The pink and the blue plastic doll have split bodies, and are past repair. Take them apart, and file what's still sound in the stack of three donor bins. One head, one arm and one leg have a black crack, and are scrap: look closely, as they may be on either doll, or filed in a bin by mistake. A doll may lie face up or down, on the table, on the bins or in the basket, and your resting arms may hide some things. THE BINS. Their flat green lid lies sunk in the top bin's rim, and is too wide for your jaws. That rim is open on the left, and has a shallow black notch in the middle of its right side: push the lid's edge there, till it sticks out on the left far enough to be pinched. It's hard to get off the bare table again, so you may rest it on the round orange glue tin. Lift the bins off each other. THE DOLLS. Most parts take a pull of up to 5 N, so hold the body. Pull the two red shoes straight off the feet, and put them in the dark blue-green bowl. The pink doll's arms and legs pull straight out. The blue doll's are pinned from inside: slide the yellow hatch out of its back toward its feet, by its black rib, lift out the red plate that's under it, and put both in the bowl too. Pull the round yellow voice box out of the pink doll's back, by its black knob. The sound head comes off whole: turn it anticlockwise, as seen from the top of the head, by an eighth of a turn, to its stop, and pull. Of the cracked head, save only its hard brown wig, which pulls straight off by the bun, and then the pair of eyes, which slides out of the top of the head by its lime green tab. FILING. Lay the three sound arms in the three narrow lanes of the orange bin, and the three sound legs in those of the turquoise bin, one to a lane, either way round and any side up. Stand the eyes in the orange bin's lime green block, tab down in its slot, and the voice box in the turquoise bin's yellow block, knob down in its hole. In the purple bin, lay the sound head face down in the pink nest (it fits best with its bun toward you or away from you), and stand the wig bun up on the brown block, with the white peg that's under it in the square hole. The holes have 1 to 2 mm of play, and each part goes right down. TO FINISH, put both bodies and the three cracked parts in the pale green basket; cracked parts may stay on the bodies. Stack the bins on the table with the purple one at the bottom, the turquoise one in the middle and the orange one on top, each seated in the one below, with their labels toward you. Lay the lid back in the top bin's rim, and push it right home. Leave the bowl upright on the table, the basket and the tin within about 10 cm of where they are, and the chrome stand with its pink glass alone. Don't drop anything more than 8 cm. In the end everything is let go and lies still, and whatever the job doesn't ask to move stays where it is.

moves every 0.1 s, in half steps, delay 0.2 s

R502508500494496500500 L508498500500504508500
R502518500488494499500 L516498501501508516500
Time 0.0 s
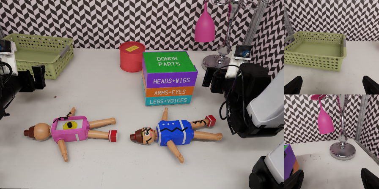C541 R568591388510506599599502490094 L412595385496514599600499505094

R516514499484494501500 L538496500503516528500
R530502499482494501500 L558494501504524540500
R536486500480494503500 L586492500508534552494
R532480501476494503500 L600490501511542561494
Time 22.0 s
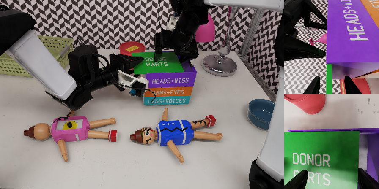C541 R523590392480592534598517512081 L502592390579502561499600498036

L492492504500502500488
L494504502
L494504502
L494504502
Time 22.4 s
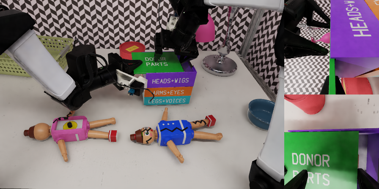C541 R523590392480592534598517512081 L501590390579500561500600500004

L494504502
L496504502
L498504502
hold
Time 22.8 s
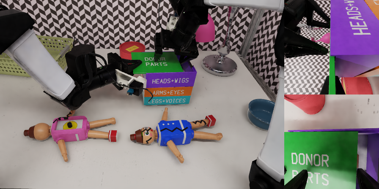C541 R523590392480592534598517512081 L501590390580500560500600500004

hold
L500504500
L500504500
L500504500
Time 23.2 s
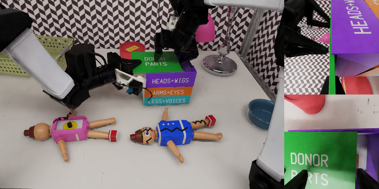C541 R523590392480592534598517512081 L501590390580501560499600499004

L500506502
L500506500
L500504502
L500504502
L500504502
L500504500
L500504500
L500504500
L500504500
L500504500
L500504500
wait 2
R506492492496498500500
R513486485492498498500 L500500500498500502497
R515462485494496498500 L502488498
R517444487494494498500 L502474496498502500497
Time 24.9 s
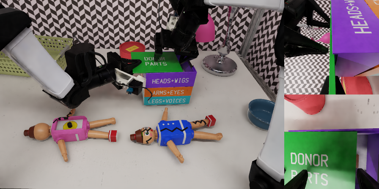C541 R523589392480592534598517512081 L501590390580502560499600499004

R534436496496496500500 L492468500
R550440500 L482464503500504498497
R558464497492500498500 L455462518
R554484492492500498500 L431458531502504496497
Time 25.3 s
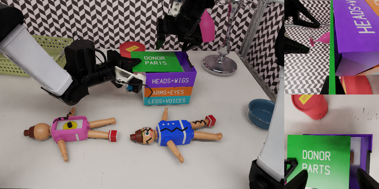C541 R525578394479590537598518513081 L500589390580505560497600496004

R533506485490496498500 L398450551504500496497
R517512485490496498500 L371440570506496494497
R505510484492494500500 L354434591508490494497
R503508486492496500500 L345426603512486493497
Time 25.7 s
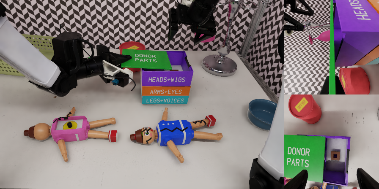C541 R532573395480591537598517511081 L488587394583509555496599490004

R503508488492496500500 L349420615518482493497
R503508488494496500500 L354422626524480495497
R502506492 L406460626524486495497
R502504496 L454498624520490497497
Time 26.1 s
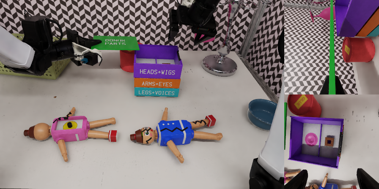C541 R532574394480591535598517513081 L459580414574507567499600491004

R504504498 L536536594516498497497
R502504498 L591550566514502497497
L617534533518504497497
L619510519524506495497
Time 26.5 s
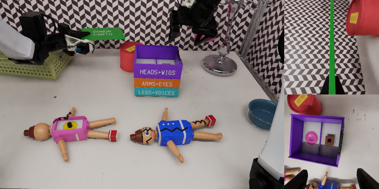C541 R533574394479592534598517513081 L456591432570509571499599489004

L585488514528502495497
L557484517528500493497
L530498511524498493497
L516512509520498495497
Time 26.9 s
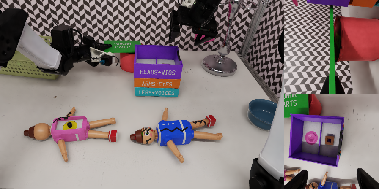C541 R533574394479592534598517513081 L473599433573509568497599489004

L510514504516500495497
L510516504512500497497
L510514502508500496497
L508512502506500496497
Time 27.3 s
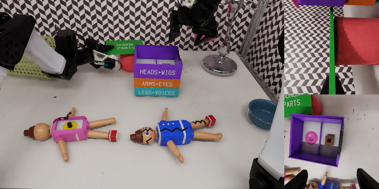C541 R533574394479592534598517513081 L474601434573504568498600495004

L508512500
L508510500
L508510500
L508510500
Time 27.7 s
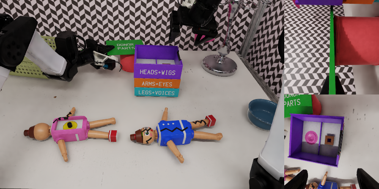C541 R533574393479592534598517513081 L474601434573503568499600496004

L508508500502500498540
L508506498502500500540
L506498498502500500533
L502476500508500498508
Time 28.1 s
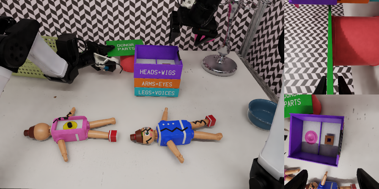C541 R533574393479592534598517513081 L474605434573505568499600494042

L498470502510500498500
L498470502508500498500
L498472500508500498500
L498472500508500498500
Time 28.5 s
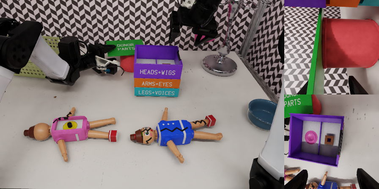C541 R533574393479592534598517513081 L475606434573505568499600494050

L498474500508500498500
L498478500
L498482500
L498486500
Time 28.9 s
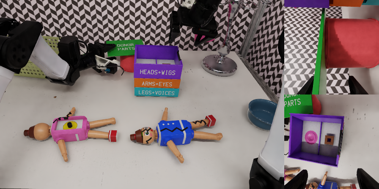C541 R533574393479592534598517513081 L475605434573503568499600496050

L498488500
L500490500
L500494500
hold
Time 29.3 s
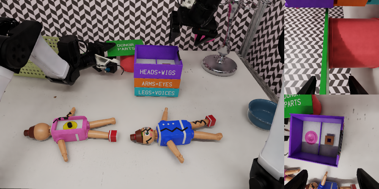C541 R533574393479592534598517513081 L475603434573502568500600498050

hold
L500504500
hold
hold
L500504500
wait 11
R498500506502506498500 L496500494
R493500514506512496500 L490496490502502500500
R471506517510516492490 L481494479
R451512518513518489490 L473482473
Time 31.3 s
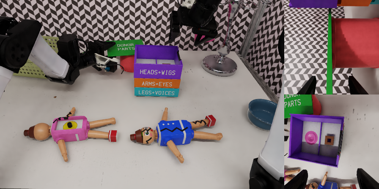C541 R533574394480591535598517512081 L475604433573503568499600497050

R417524514515518487480 L463474468506502498500
R401534516517520483484 L459468470508500498500
R389548519515522481477 L469470475508502498500
R385556523515522481485 L479476479508502498500
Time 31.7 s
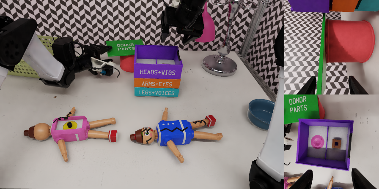C541 R520574394485589543599512510056 L470604428572505569499600494050

R401544530517520483486 L491480488506504498500
R417524530519518487493 L496484492506504498500
R447508530516516493500 L498484496506502498500
R467502527514514495500 L498484498506502498500
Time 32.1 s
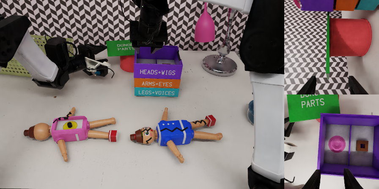C541 R500583393494588547600502508036 L467603426572504569499600495050

R491504520508512494500 L498484498506502498500
R499506518506510494500 L498484498
R503510516504508494500 L498486498
R501512514502506494500 L498490500
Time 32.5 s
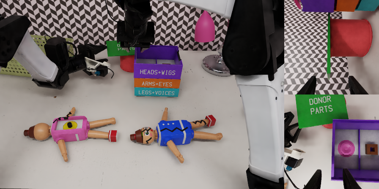C541 R496582395496586551600502504036 L467603426573503568499600496050

R499512514502506494500 L498494500
R499512514502506496500
R502512508
R502508504
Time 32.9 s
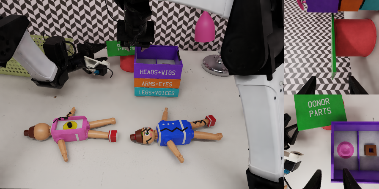C541 R496583396498585552600501502036 L467601426573501568500600498050

hold
hold
hold
hold
